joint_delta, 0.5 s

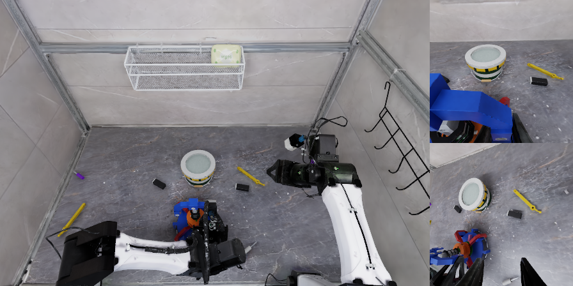R joints -4 69 71 -57 -27 7, 298 -251 249, 52 42 -74, 9 -89 -45, 41. L joints -80 107 63 -14 -71 -54, 226 -45 136, 96 0 -29, -1 -100 -2, 18. Camera -120 -51 885, 65 -1 -76, -2 -100 0

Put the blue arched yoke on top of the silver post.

R500500500500500500501 L500515500524488493486
